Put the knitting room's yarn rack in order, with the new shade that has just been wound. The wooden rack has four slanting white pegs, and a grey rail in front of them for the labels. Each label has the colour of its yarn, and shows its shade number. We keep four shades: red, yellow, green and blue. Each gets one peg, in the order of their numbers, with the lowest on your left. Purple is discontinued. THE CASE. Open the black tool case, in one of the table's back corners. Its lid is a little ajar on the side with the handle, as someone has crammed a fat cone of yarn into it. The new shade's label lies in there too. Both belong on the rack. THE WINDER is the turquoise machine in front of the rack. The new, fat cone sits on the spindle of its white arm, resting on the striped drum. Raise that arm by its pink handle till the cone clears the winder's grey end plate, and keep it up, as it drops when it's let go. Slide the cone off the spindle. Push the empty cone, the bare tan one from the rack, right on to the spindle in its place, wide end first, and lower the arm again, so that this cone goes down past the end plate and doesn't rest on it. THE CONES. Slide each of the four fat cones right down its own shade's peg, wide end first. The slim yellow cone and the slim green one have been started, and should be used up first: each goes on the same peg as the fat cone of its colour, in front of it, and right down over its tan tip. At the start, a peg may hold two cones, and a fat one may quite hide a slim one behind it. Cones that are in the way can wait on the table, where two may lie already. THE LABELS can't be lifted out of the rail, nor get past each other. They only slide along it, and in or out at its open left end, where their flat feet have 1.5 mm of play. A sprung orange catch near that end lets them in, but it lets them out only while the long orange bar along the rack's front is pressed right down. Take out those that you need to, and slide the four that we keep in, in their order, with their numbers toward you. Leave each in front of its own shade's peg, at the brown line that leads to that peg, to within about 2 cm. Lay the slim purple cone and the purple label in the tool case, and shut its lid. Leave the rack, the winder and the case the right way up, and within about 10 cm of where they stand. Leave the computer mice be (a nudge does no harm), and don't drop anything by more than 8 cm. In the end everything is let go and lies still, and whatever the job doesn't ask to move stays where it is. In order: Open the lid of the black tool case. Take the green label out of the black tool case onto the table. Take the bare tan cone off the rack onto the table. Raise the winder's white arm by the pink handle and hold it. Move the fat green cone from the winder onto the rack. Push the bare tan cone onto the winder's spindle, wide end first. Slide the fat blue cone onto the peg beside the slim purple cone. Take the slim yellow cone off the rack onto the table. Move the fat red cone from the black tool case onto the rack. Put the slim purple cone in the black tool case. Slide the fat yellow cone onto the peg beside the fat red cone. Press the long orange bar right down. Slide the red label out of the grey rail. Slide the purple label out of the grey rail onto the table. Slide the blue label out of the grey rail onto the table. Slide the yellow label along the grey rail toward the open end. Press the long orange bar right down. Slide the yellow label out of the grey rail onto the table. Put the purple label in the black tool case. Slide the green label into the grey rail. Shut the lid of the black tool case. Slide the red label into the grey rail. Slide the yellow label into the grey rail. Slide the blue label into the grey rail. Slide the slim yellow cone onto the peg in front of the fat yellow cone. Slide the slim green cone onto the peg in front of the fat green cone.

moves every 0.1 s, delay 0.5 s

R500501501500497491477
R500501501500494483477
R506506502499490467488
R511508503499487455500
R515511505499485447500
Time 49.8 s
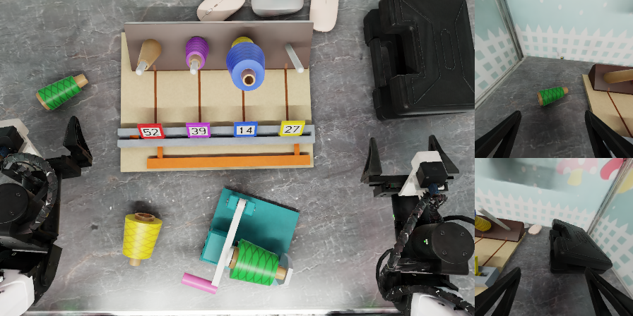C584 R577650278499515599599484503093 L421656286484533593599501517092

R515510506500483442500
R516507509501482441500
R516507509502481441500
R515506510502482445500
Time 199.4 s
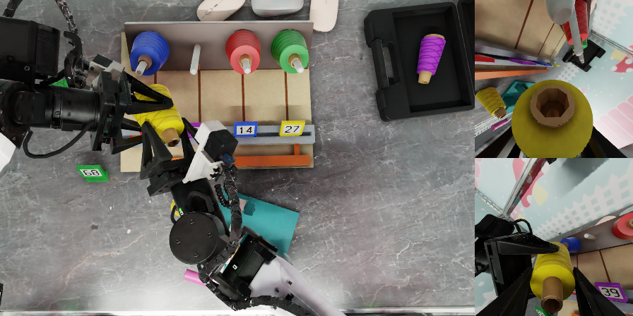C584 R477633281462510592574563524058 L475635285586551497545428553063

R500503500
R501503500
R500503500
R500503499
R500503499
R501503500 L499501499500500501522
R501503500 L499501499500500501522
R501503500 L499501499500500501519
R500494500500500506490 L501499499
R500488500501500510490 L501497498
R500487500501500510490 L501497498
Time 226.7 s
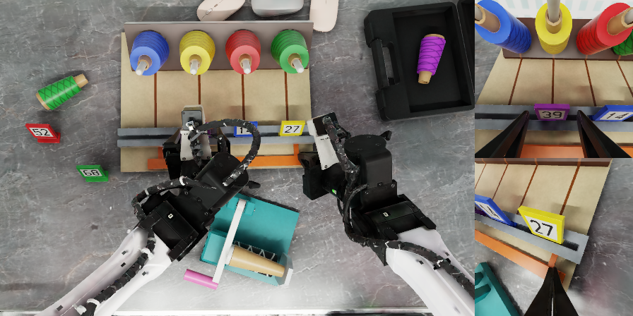C584 R538675273459579545590526536000 L487667286494565575600504505068

R502505496 L484502502499504499491
R502505496 L474503500499504500500
R502505496 L462501499499504500500
R502505496 L457493500501505499500
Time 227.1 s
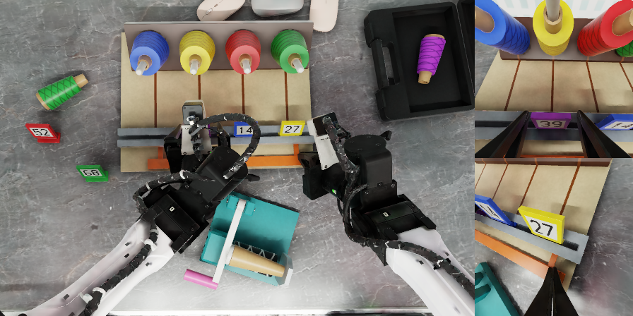C584 R538675273459579545590526536000 L488667287494565576600503505064

R502505496 L451493499501505499500
R502505496 L452493500501505499500
R502505496 L458493500501505499500
R502505496 L464494499501505499500
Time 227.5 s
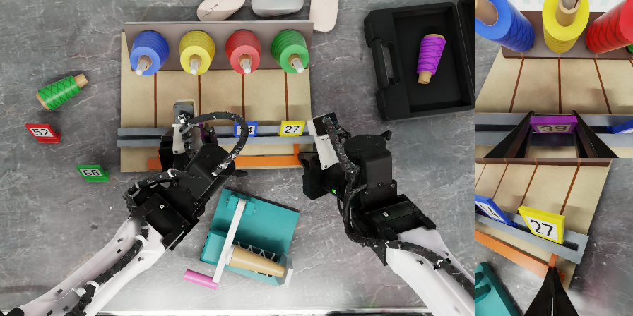C584 R538675273459579545590526536000 L483670287494566575600504504052

R502505496 L471493498501506499500
R502505496 L475493497501506499500
R502505496 L477494498502505499500
R502505496 L478495499502505499500
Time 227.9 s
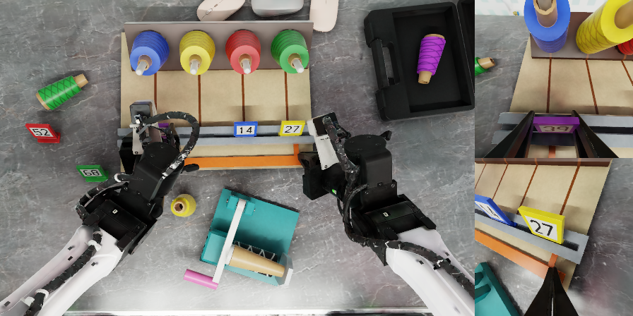C584 R538675273459579545590526536000 L463670287493566574600504506052

R502505496 L482497499501504499500
R502505496 L485497500501503499500
R502505496 L493496499502503498500
R502505496 L498496498502504498500
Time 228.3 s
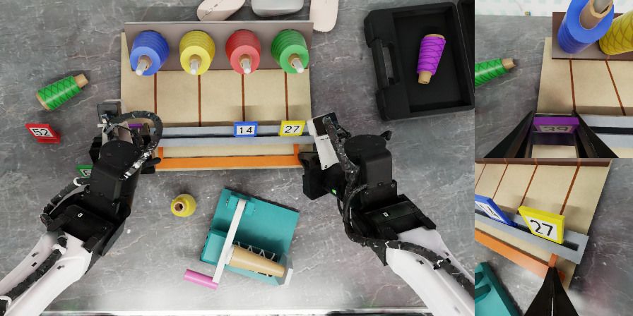C584 R538675273459579545590526536000 L453669287493566574600504506052

R502505496 L500495497502504499500
R502505496 L501494497502504499500
R502505496 L500494497502503499500
R502505496 L500495497501503498500
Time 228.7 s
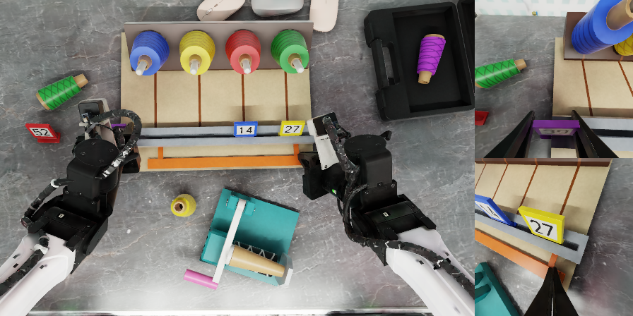C584 R538675273459579545590526536000 L447670287492567574600504506052

R502505496 L500495498501502499460
R502505496 L500497500501502499460
R502505496 L500499499500501500460
R502505496 L500499500500500500460
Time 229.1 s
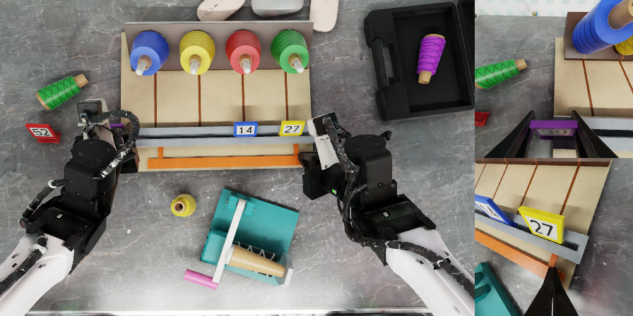C584 R538675273459579545590526536000 L447670287493566574600504505052

R502505496 L500499500500500500460
R502505496 L496499500500499501490
R502505496 L492500500500497502490
R502505496 L485499500500495504490
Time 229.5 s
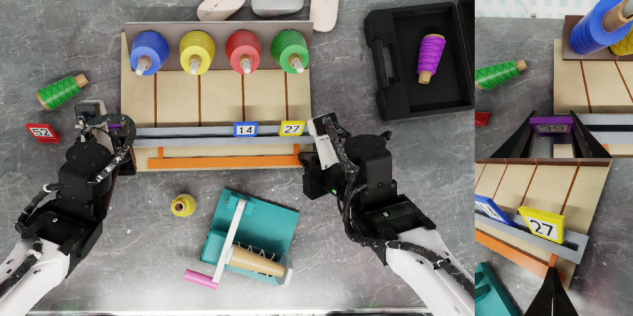C584 R538675273459579545590526536000 L447668287496566575600503503045

R502505496 L478499500500493506490
R502505496 L473499500500491507490
R502505496 L472499500500491508490
R502505496 L477499500500492507490
R502505496 L482500499500494506490
R502505496 L488502498499495504490
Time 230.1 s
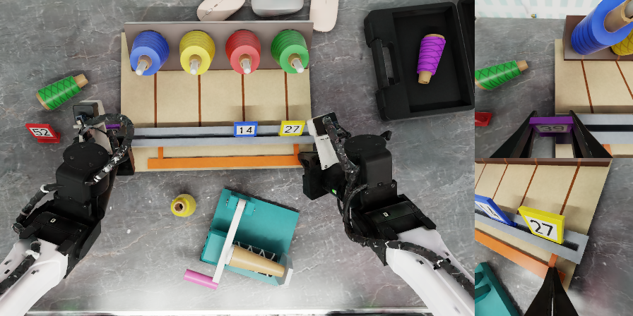C584 R538675273459579545590526536000 L445668287494566575600504504045

R502505496 L491503497499497503490
R502505496 L493502498499497503490
R502505496 L493502498499497503490
R502505496 L494502498499497502490
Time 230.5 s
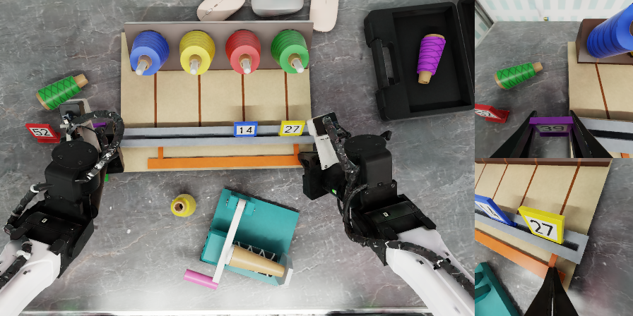C584 R538675273459579545590526536000 L439667287486564575599509511045

R502505496 L495502498499498502490
R502505496 L496502498
R502505496 L497502499
R502505496 L498502499
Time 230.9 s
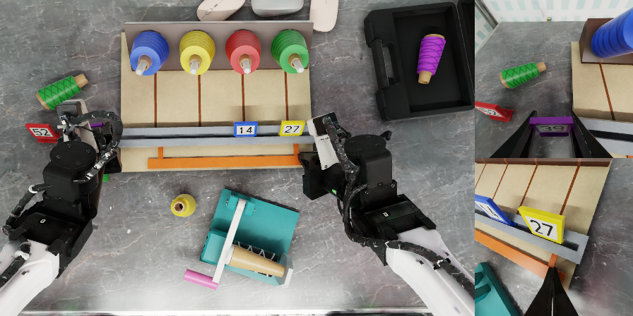C584 R538675273459579545590526536000 L438668287485564575599510512045

R502505496 L499501499
R502505496 L499501500
R502505496
R502505496
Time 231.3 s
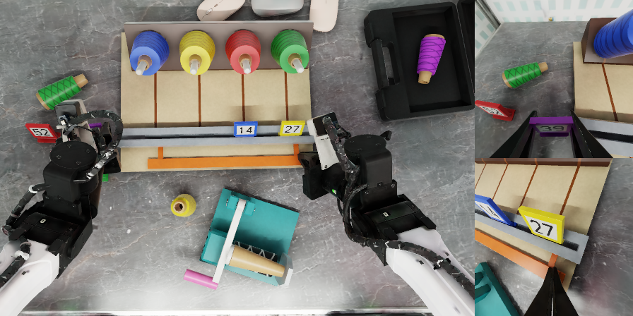C584 R538675273459579545590526536000 L437668287483564575598511513045

R502505496
R502505496
R502505496 L496500498498501500490
R502505496 L491499496496502500490
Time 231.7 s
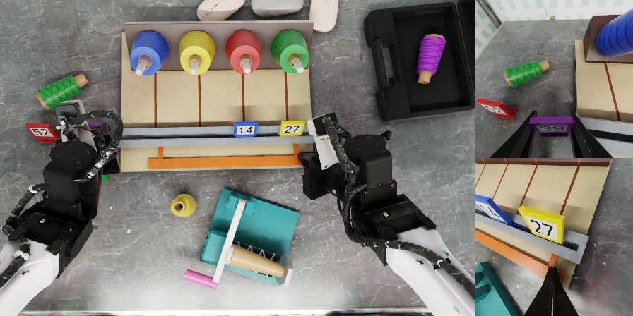C584 R538675273459579545590526536000 L437668286482565574598512514045

R502505496 L496493489492504499490
R502505496 L505488483490506497490
R502505496 L522476471490508495490
R502505496 L532467463490508494490
R502505496 L544470452496506495490
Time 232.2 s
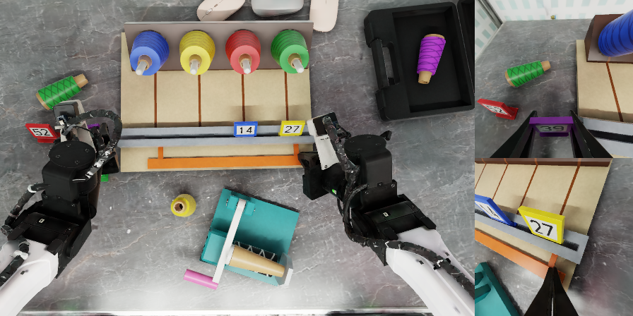C584 R538675273459579545590526536000 L435668286481566573598513514045

R502505496 L547479445501503496490
R502505496 L545502441505500497490
R502505496 L538521440507497497490
R502505496 L526534454506496498490
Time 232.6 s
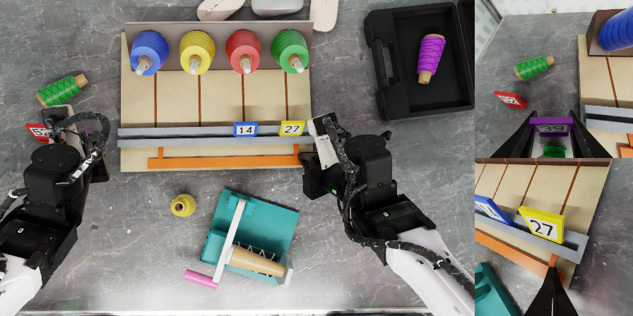C584 R538675273459579545590526536000 L437661279486571569599512508045

R502505496 L520534470508496496490
R502505496 L510527490507495496490
R502505496 L505524498505496497490
R502505496 L503515503503497497490
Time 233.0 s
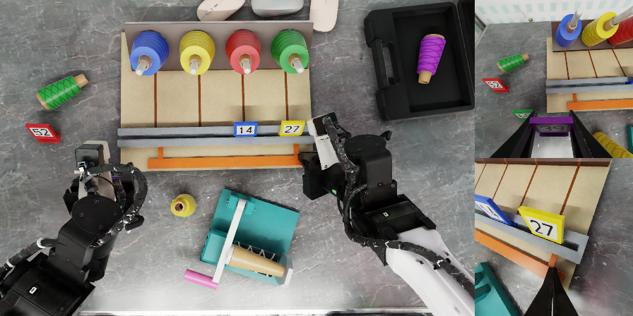C584 R538675273459579545590526536000 L456657261497568573600508497045

R502505496 L502511502502497498490
R502505496 L502506502502498498490
R502505496 L500504501
R502505496 L500503500
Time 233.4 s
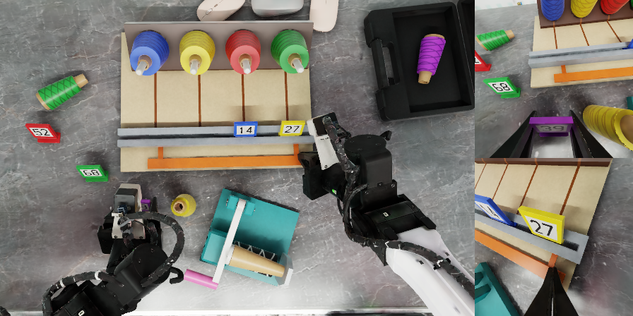C584 R538675273459579545590526536000 L460670252496567574599510496045

R502505496 L500503500
R502505496 L500502500
R502505496 L499503500
R502505496 L499503499
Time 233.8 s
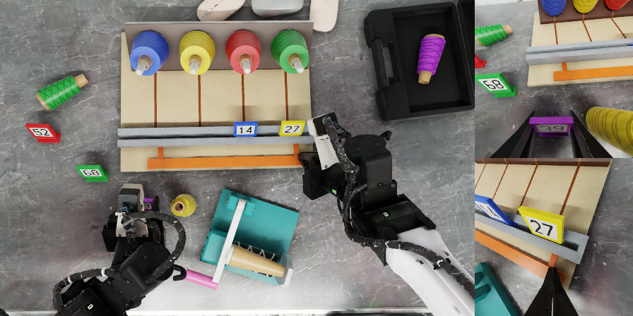C584 R538675273459579545590526536000 L461672252496566575600509497045

R502505496 L500503499
R502505496
R502505496
R502505496
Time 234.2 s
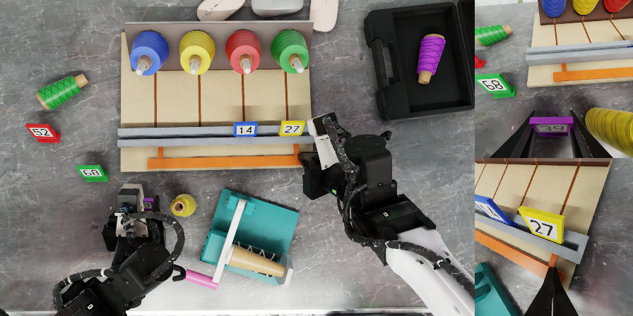C584 R538675273459579545590526537000 L461672253496565576600508498044

R502505496
R502505496
R502505496
R502505496 L501502500
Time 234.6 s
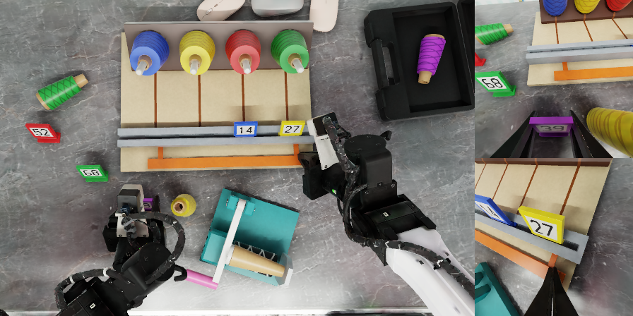C584 R538675273459579545590526537000 L461672252496565576600509499044

R502505496 L500504500
R502505496 L500505500
R502505496 L499503500500500500530
R502505496 L500501500500500500530
R502505496 L500500500500500500527
R502505496
R502505496
R502505496
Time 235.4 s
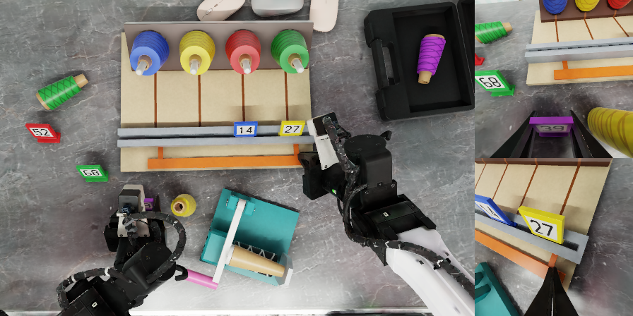C584 R538675273459579545590526537000 L461674252495566575600509498047

R502505496
R502505496
R502505496
R502505496 L498500497499499501500
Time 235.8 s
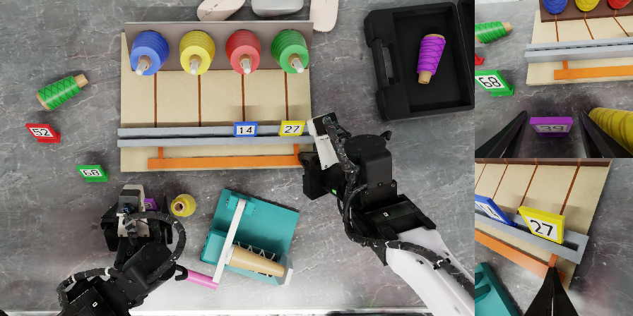C584 R538675273459579545590526537000 L461674252495565576600509499073

R502505496 L495500494498499502500
R502505496 L493496488498498503500
R502505496 L491491483498498503500
R502505496 L491483477499497503500
R502505496 L489479474499496503500
R502505496 L496471475499497503494
R502505496 L503462479499497502494
R502505496 L523450489499498500500
R502505496 L537443497499498500500
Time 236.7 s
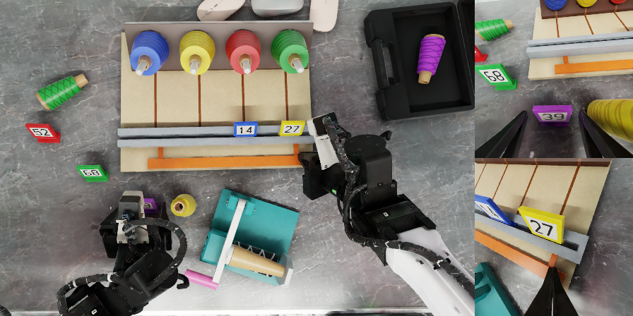C584 R538675273459579545590526537000 L460672247495566575599510498074

R502505496 L550446510498498499500
R502505496 L556454518496498499500
R502505496 L557469528495497499500
R502505496 L561478534493498498500
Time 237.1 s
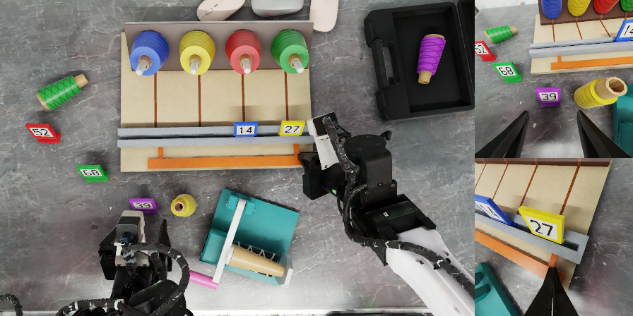C584 R538675273459579545590526537000 L466661241497566575600508497068

R502505496 L559497543493498498500
R502505496 L556510550492498498500
R502505496 L545529552494499500500
R502505496 L538539553495501501500
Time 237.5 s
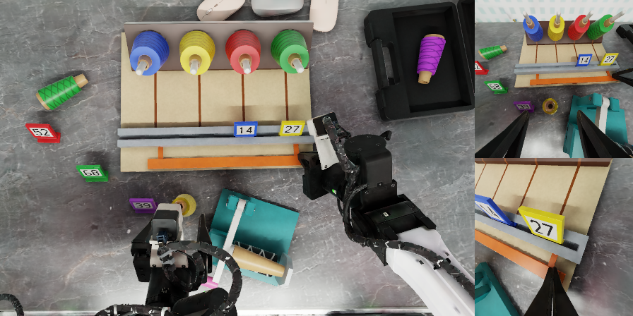C584 R538675273459579545590526537000 L487643248500566575600502498068

R502505496 L524541545497502502500
R502505496 L516537540498503501500
R502505496 L508524529499503500500
R502505496 L506513521499502499500
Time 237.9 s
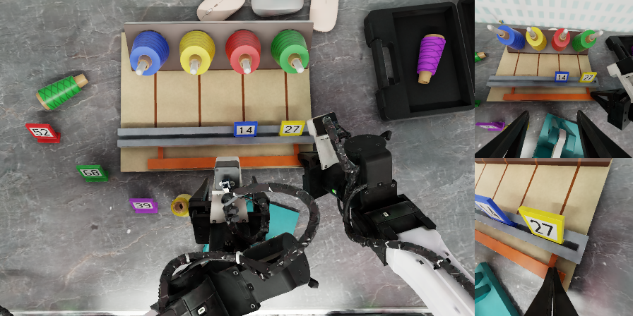C584 R538675273459579545590526537000 L506645265498569572600499504068

R502505496 L506502513
R502505496 L507498508499502498500
R502505496 L506498506
R502505496 L505499505
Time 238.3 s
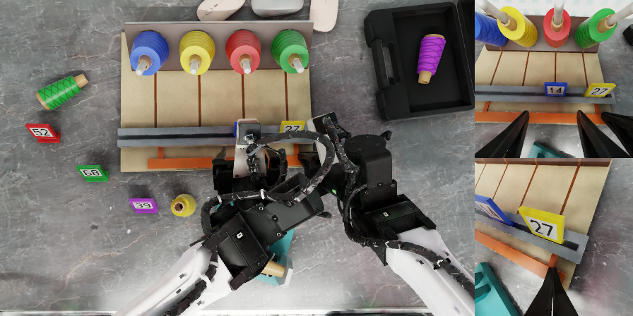C584 R538675273459579545590526537000 L509660277493572569600505505068

R502505496 L504500505
R502505496 L503500505
R502505496 L502500504
R502505496 L501500502
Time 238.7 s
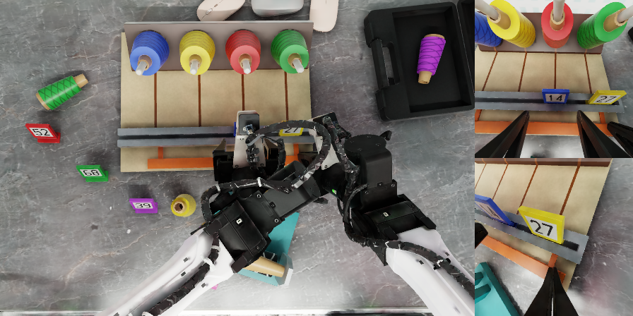C584 R538675273459579545590526537000 L509661279494572570600503505068

R502505496
R502505496
R502505496
R502505496
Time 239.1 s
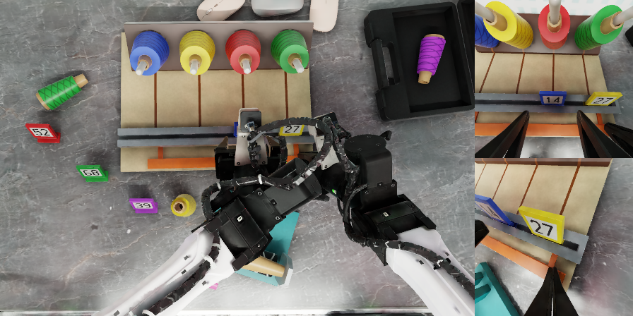C584 R538675273459579545590526537000 L510661280495572569600503504068

R502505496
R502505496 L500502502
R502505496 L500503504501501500500
R502505496 L500508510
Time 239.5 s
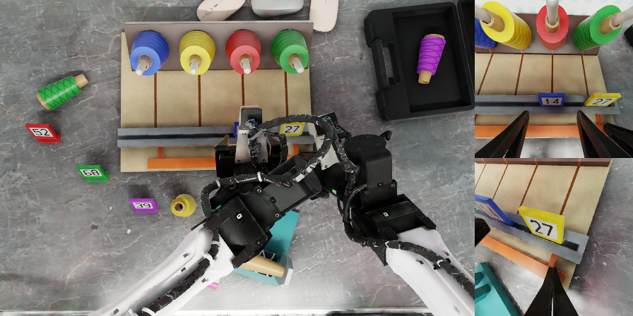C584 R538675273459579545590526537000 L511661280496572569600502503068

R502505496 L500512515
R502505496 L500518517
R502505496 L501519518
R502505496 L502513514
R502505496 L503506510501500498500
R502505496 L504499506
R502505496 L504497504
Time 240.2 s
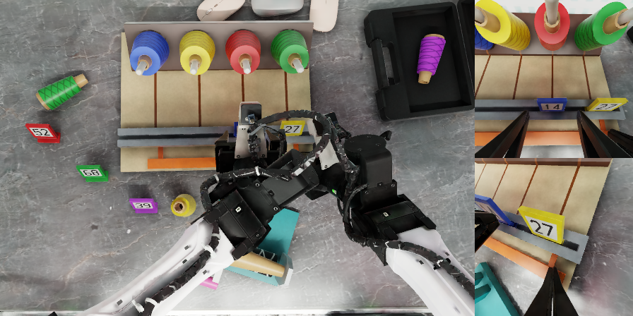C584 R538675273459579545590526537000 L510665284495573569600504503068

R502505496 L501497503502501498483
R502505496 L497498503502501498483
R502505496 L486498503502501498491
R502505496 L476499502
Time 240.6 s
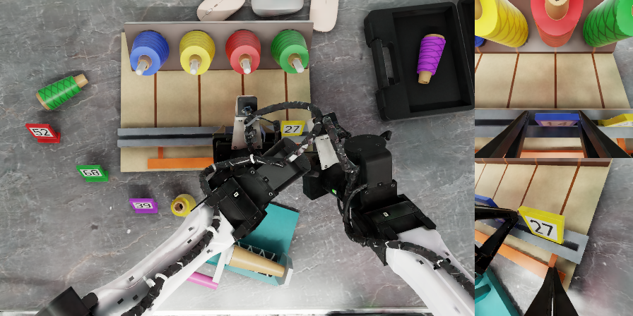C584 R538675273459579545590526537000 L509669287495573568600505503068

R502505496 L464492503504501497500
R502505496 L455489504505500498500
R502505496 L454489503509500498500
R502505496 L460489503511501498500
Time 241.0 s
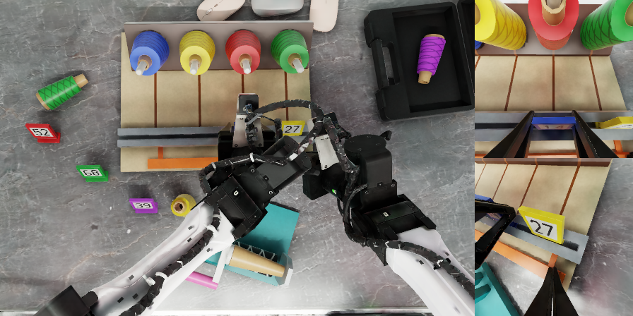C584 R538675273459579545590526537000 L509669288496572569600504502052

R502505496 L460490500509502498500
R502505496 L457492500506503499500
R502505496 L451492501503502499500
R502505496 L451492501502502499500
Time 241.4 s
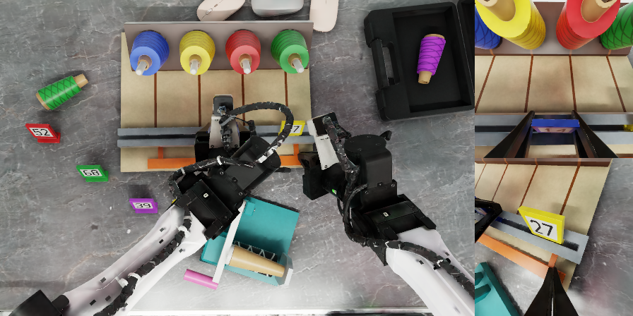C584 R538675273459579545590526537000 L495670288495571571600504503052

R502505496 L452493499502503499500
R502505496 L454492498502503498500
R502505496 L458492498502503498500
R502505496 L463492498503503499500
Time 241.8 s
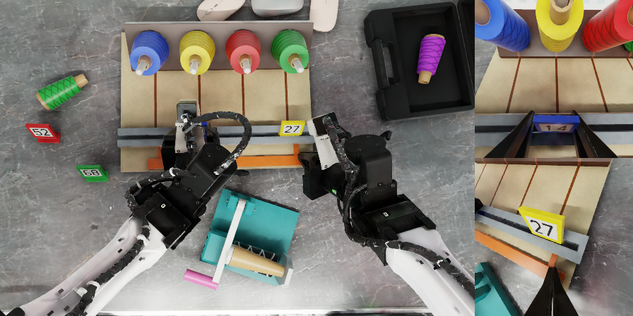C584 R538675273459579545590526537000 L481670287495567574600504503052

R502505496 L470492498503504499500
R502505496 L475491497503504499500
R502505496 L477492498503503498500
R502505496 L477492499503502498500
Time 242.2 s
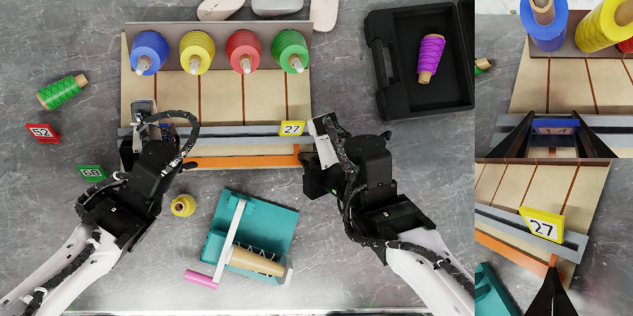C584 R538675273459579545590526537000 L463670287494567574600504504052

R502505496 L482493500503501498500
R502505496 L485494500503501499500
R502505496 L493494499503501499500
R502505496 L497493497503501499500
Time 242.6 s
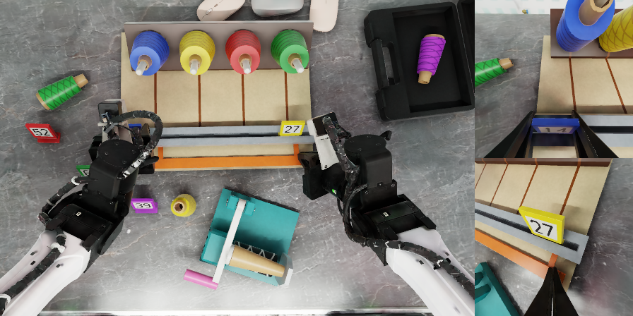C584 R538675273459579545590526537000 L453670287494568573600505503052

R502505496 L499494497503501499500
R502505496 L499493497503501498500
R502505496 L499494497503501498500
R502505496 L499494496503501498500
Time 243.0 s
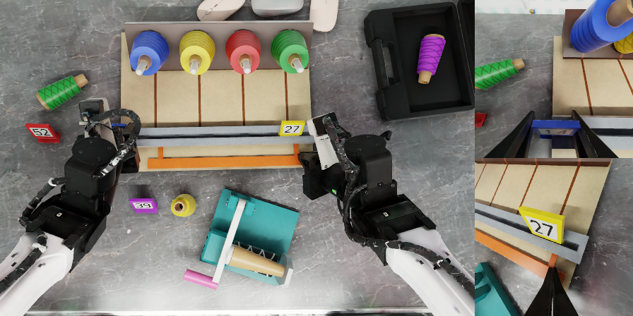C584 R538675273459579545589526537000 L447670287494568573600504504052

R502505496 L500494498503501499460
R502505496 L501494500502500499460
R502505496 L502494502502500499460
R502505496 L501495502502500499460
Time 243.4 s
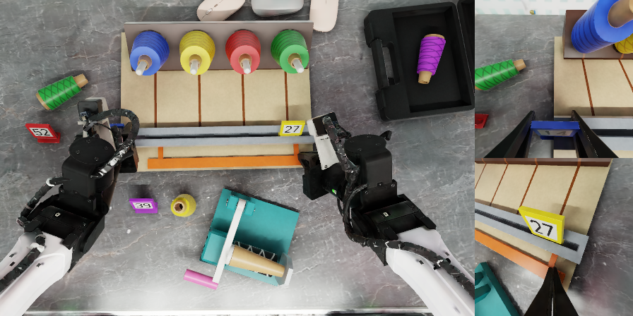C584 R538675273459579545589526537000 L447670287495567574600504504052

R502505496 L501495502502500499460
R502505496 L497495502502499500490
R502505496 L493495502502497502490
R502505496 L486495502502495504490
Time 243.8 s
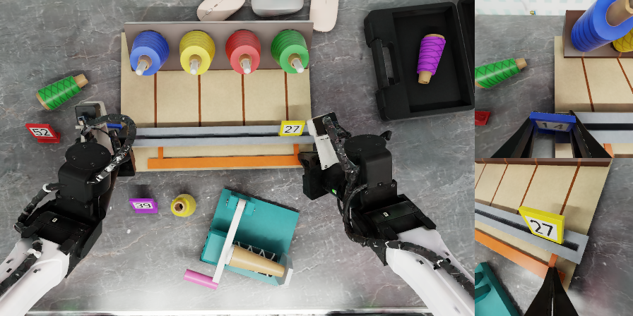C584 R538675273459579545589526537000 L446670286495567574600504503043

R502505496 L479495502501493506490
R502505496 L472495502502491507490
R502505496 L468494502502490508490
R502505496 L474494502502491507490
R502505496 L481496502501493506490
R502505496 L488502500499496504490
R502505496 L491504499499497503490
